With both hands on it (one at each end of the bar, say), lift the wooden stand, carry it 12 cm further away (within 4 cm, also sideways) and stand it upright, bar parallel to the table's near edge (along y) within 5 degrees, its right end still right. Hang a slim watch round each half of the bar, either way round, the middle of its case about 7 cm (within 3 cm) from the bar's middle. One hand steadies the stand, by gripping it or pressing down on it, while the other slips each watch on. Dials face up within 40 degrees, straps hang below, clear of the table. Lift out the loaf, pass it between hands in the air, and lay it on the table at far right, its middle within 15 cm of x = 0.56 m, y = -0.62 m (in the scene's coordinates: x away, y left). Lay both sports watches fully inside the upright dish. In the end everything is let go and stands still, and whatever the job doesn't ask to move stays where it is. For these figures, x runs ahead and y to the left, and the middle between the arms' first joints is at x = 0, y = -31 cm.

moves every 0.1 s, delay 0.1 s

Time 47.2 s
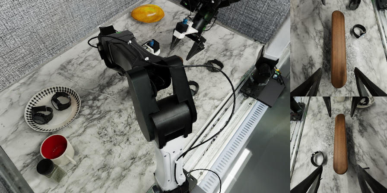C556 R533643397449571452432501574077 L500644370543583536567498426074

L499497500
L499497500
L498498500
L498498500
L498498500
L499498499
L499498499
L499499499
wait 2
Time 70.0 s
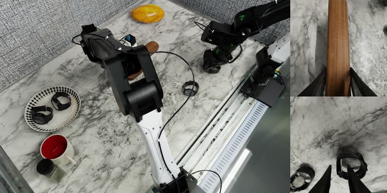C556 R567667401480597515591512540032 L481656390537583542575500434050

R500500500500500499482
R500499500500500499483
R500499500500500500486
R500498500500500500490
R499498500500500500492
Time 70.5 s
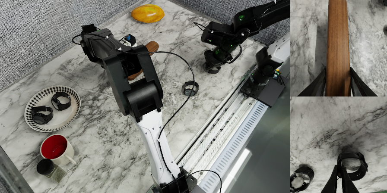C556 R567667401481597515591511540009 L481656390537583542575500434050

R499498500500500500495
R499498500500500500495
hold
hold
hold
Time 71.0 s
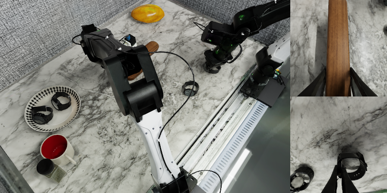C556 R567667401482597515591511540009 L481656390537583542575500434050

hold
R500483496498497500492
R501467491496494499492
R477454499489488514492
R455450507483483528492
R444461520479482536492
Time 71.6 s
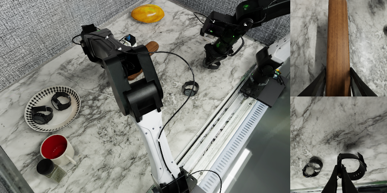C556 R562655402472596506587523542009 L481656390537583542575500434050

R435467522478479541492
R431473524478478543492
R430473526478478545492
R430471528478479547492
R431469529479480548492
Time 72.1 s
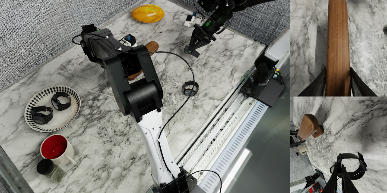C556 R542651416438573472564568535009 L481656390537583542575500434050

R434470530479481547492
R438471530479482545492
R450479526483485536492
R462487521487489527492
R479487510492492518492
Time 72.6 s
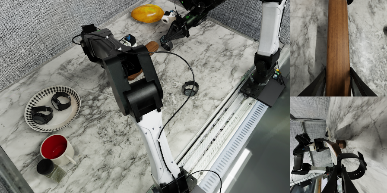C556 R519651430422534448528594519009 L481656390537583542575500434050

R490486503496495513492
R497485500498496509492
R499488499499497507492
R499490499499497506492
R499491499499498505492
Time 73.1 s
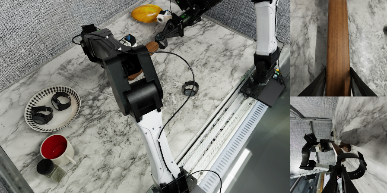C556 R517649431421526444520597516009 L481656390537583542575500434050

R499493500499498505492
R500495500500499503492
R500498500
hold
hold
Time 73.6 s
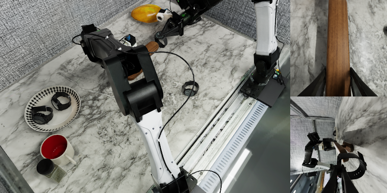C556 R517647431421522443516597516009 L481656390537583542575500434050

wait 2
R498501500
R496500500501501500492
R492499498
R489499495501502500492
R487501489
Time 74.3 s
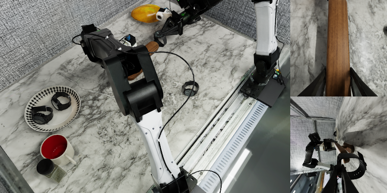C556 R515646431420521444515598516009 L481656390537583542575500434050

R485503484
R484503483
R484501485502503499492
R484501486502503499492
R484500486502504499492
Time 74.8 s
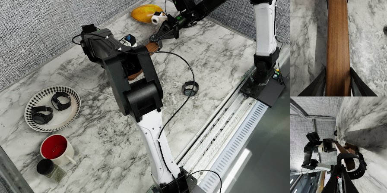C556 R510647424421521442515598514009 L481656390537583542575500434050

R483499486503504500492
R484500486503504500492
R484500486503504500492
R484501487502504500492
R485502487502504499492
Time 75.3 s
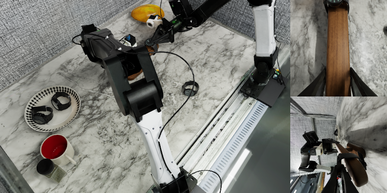C556 R505646417421521442515598515009 L481656390537583542575500434050

R485503487502503499492
R489505490502503499492
R492506493502503499492
R495506496502503499492
R496506497
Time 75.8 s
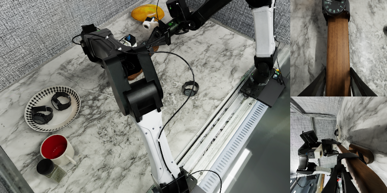C556 R502646414421522443516598515009 L481656390537583542575500434050

R497506497
R498506498
R498506498
R498507498
R498506499
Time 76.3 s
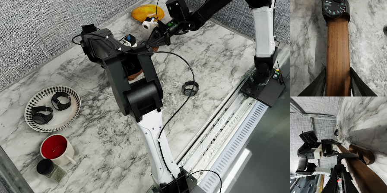C556 R501646413421522443515597516009 L481656390537583542575500434050

R499505501
R500504502
R500503501
R501503501
hold
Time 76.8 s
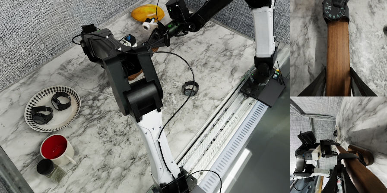C556 R501647413420523444516597517009 L481656390537583542575500434050

hold
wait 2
R500500500499499500514
R500500500499499500506
hold
hold
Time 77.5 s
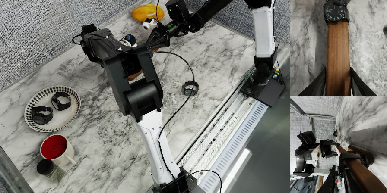C556 R501648413420523444516597517015 L481656390537583542575500434050

hold
hold
hold
R508500503
R516501507500498499500
R522501512
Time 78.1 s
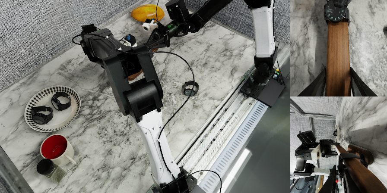C556 R502648413421522443516597516015 L481656390537583542575500434050

R525502516
R522499517499501498500
R518496516499501497500
R509490516499501497500
R501483517500502497500
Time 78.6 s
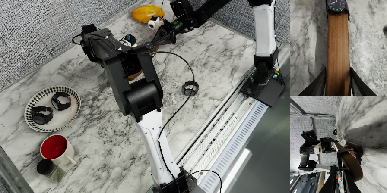C556 R508648419422522442517598514014 L481656390537583542575500434050

R492476518
R487472517
R484474514503500501500 L500500500499500500516
R483480512503499500500 L500500500499500500516
R484491505508494499500 L500500500499500500527
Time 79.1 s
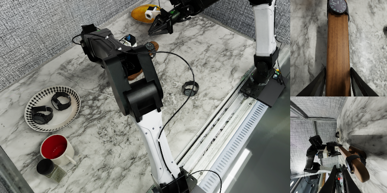C556 R503638427421523443517597515014 L480655390537583542575500434065

R484499499513489499500 L500501499499500500516
R485504491521482501511 L502487490496501499508
R487507483527476502511 L502472483494501497500
R489512477532472503515 L508460481495507500500
R493516474534470502509 L514457478496513502500
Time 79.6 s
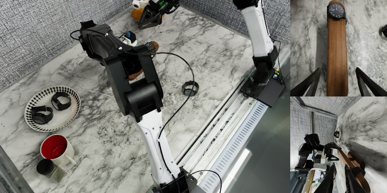C556 R492635428430531436506592539026 L481651389538583540574499433080

R498520472536469502513 L536472474495525505493
R500522471537469503509 L556487471493535508493
R504522471539469504513 L572502469491542510486
R505521473540470506509 L576506469492544511486
R509520473540471505513 L570509468492543511486
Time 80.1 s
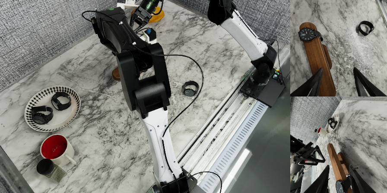C556 R484638418449557436471559575049 L503645384545588517539498408062

R511518475539471504509 L563512467491542511488
R512514477536473503511 L560515466490541511486
R512506480534474503507 L560519467489540511488
R512498485531477504510 L549519474491533510488
R512492488529479505506 L539517479492527508493
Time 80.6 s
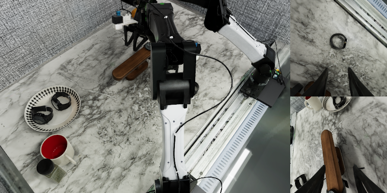C556 R486647407466579449442525577066 L534650377538592488485493401040

R514485488526482506508 L517509485494515506500
R513481489524483507506 L499504491496505505500
R510480490519487507505 L490501493496500504500
R507482491513490506500 L489501493496500504500
R506486496508494504500 L490501493497500504500
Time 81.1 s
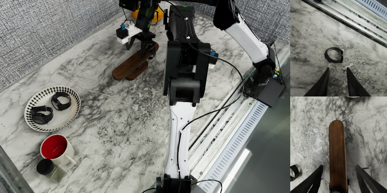C556 R490646401472588461426507567075 L541652375534592482473491404037

R505488500506497502500 L490502493496500504500
R504487502504499502500 L490502492496499504500
R504486501504499502500 L491502493496499503500
R504486500503499502500 L494502495497499502500
R504485500503499502500 L497502496
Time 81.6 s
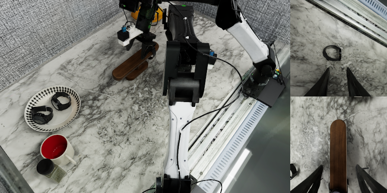C556 R490647401472588463425504566075 L539652374531593480473489404037

R504486499502499502500 L500501497
R504489499 L501501498
R503495498 L501501499
R502501498 L501501499
R501505499 L501502499
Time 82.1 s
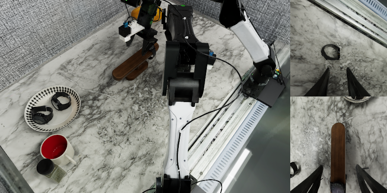C556 R491642402469588465425500566075 L538652374531593479474487404037

R501505499
R501504500
R500504500
hold
hold
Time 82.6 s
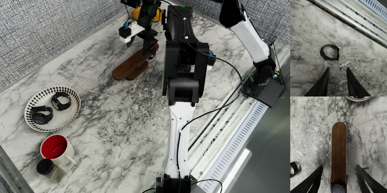C556 R491643401470589464424501566075 L538652373531593479474487404037

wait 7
R495513501501501502500 L506511503503499500500
R491525503503502505500 L512522505506498499500
R496533501502502503500 L513525502505498499500
R498525500502501503500 L514517503507499499500
R495504501502501506500 L512506506509500498500
R494495502502501506500 L510503504508500498500
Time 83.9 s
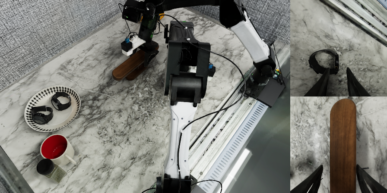C556 R493658401475590464425505566075 L541666370530592475475483405037

R497490501502501505500 L508497504507500498500
R498487501501501504500 L507493503506500498500
R500486500501501504500 L505488505506500498500
R500486500501501503500 L504485505505500498500
R500486500501501503500 L503484506505499498500
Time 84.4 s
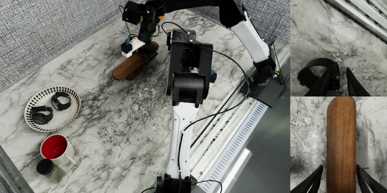C556 R492660401473590465425503566075 L543671368529592476474483405037

R499486500501501503500 L503484505505499498500
R499486500501501503500 L503484505505500498500
R500487500501501503500 L503484505505500498500
R500491500 L503485505505500498500
R500498500 L502490503503500499500
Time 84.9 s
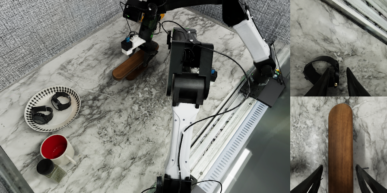C556 R492655401470589466425501567075 L544668369531593479475487404037

R500503500 L501496501
R500505500
R501505500
R500504500
R500504500
R500503500
R500503500
R500503500
R500503500
R500503500
R500503500
R500503500
R500503500
R500502500
R500502500
R500502500
R500502500
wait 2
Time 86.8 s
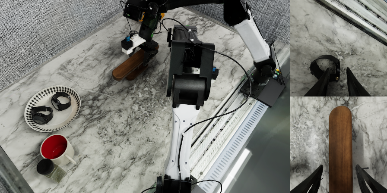C556 R492656401470589466426501567076 L544666370531593481475488404037

hold
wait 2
R500499501500500500491 L500501500500500500491
R500499501500500501491 L500501500500500500491
R499499501500500501482 L500501500500500500482
R499499500500500500482 L500501500500500500482
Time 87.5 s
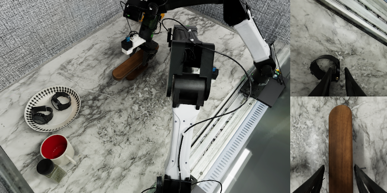C556 R492656401470589466426501567061 L544666370531593481475488404023

R500499500500500500482 L500501500500500500485
R500499500500500500482 L500501500500500500489
R500499500500500500482 L500501500500500500492
R500499500500500500491 L500501500500500500492
R500499500500500500491 L500501500500500500495
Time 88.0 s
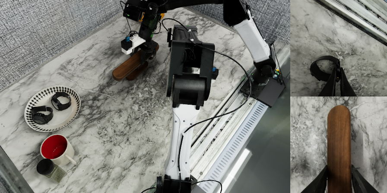C556 R492656401470589466426500567051 L544666370531593481475488404008

R500499500500500500491 L500501500500500500495
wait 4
R500500500 L500483498499497500493
R500501500 L500465497498494499493
L494456496499481496493
L489451496502469494493
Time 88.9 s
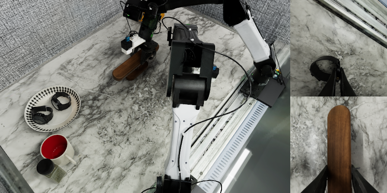C556 R492656401470589466426500567051 L544664370532593480478487403008

L478451490502459491493
L470452492503453489493
L468456496503452487493
L468461498502452485493
L468463500501453483493
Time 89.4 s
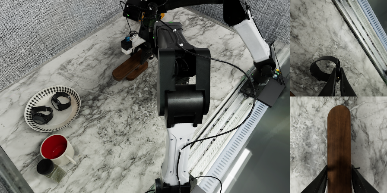C556 R492656401470589466426500567051 L533650364545589499527485405008

L466462501501454482493
L464461504501455480493
L463461504501456479493
L461461505502457477493
L459462505502458476493
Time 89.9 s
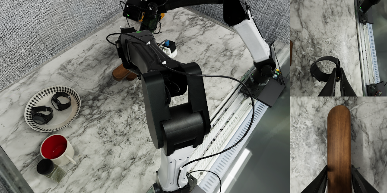C556 R492656401470589466426500567051 L515639361555578530575469442008

L456463506502459474493
L454464508503460473493
L451466510504462472493
L449467511505463471493
L444471515507465470493
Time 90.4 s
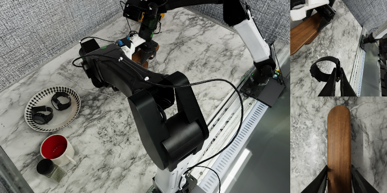C556 R492656401470589466426500567051 L494632361553561558580441489009

L440476517508466469493
L439489520509469468493
L439500522510471467493
L450511522510475469493
L457513522511479472493
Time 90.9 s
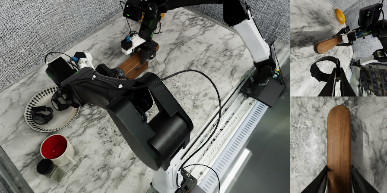C556 R492656401470589466426500567051 L473636365542539582546413518009

L468513520511483477493
L473513518510486480493
L481510512508490487493
L486508507506493492493
L489496504506496499493
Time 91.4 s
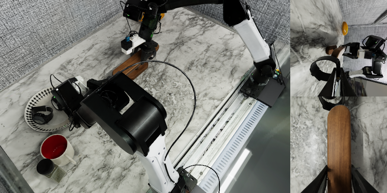C556 R492656401470589466426500567050 L467651369537527589512404524009

L490489503507498503493
L491486503507499505493
L492488502506499505493
L493490501505499505493
L493491500505499505493
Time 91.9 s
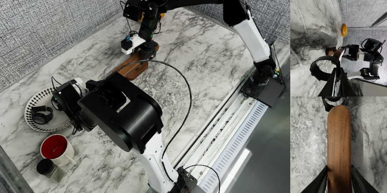C556 R492656401470589466426500567050 L466650370536524590510403522009

L494492500504500504493
L496494500503500503493
L499496501
L500497501
L500498501
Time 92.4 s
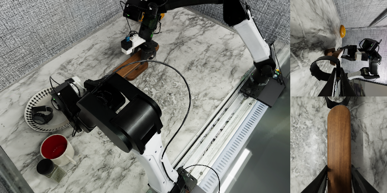C556 R492656401470589466426500567050 L465648370534522591513403519009

hold
hold
L502498502501500501493
L503497505502501502492
L506497508502500502492
L509498511
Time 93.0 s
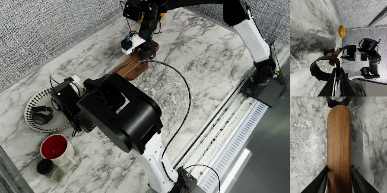C556 R492656401470589466426500567050 L464647370534521592515403517009

L512500514
L512502517
L511503518
L511504518499497500492
L511506517498496499492
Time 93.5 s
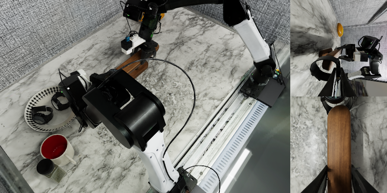C556 R492656401470589466426500567050 L470646376536519591516402514009

L510507517498496499492
L511507518498496499492
L515506520
L519504521
L517502520
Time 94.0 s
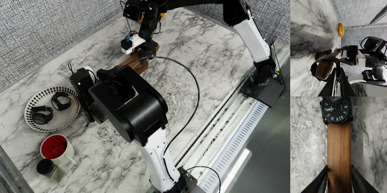C556 R492656401470589466426500567050 L475648382534521591515403517009

L514500518
L514499518501499501492
L511499515
L508499512501500501492
L505499509
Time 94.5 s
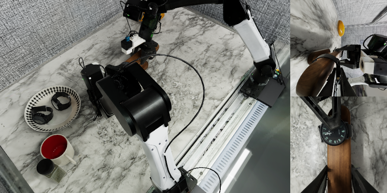C556 R492656401470589466426500567050 L480648386535522591515403518009

L503499507
L502499507
L502500507
L502499507
L502499507
L501499505
L499499503
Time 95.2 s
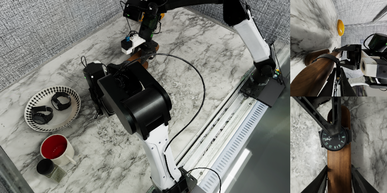C556 R492656401470589466426500567051 L482648388535521591515403517009

L498500502
L497500501
L498500501
hold
hold
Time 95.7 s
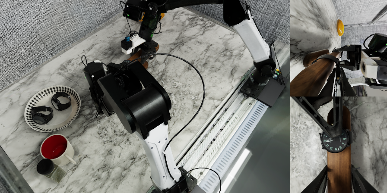C556 R492656401470589466426500567051 L481648388535521591515403517008

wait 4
L500500499500500500514
L500500499500500500507
hold
hold
hold
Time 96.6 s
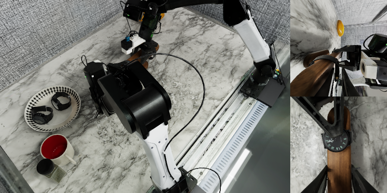C556 R492656401470589466426500567051 L481648389535521591515403517016

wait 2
L498501491500501500500
L495501482500502500500
L492502475
L490502470
L491497470499502499500
L493494471498502498500
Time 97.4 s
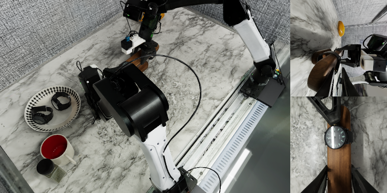C556 R492656401470589466426500567051 L477649383534521591515403517015

L497483475497502497500
L499474479497503497500
L501468481498503497500
L501465483498503498500
R501501500500499500514 L499464485
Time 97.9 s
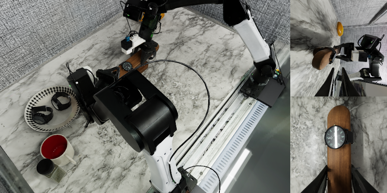C556 R492656401470589466426500567051 L475641376535522591514403518015

L498463486500502499500
R504495499500499498525 L498470488500501499500
R505487499500500498515 L499477490501501500500
R507472499499499498508 L500486493
R507458500500499498500 L501490494
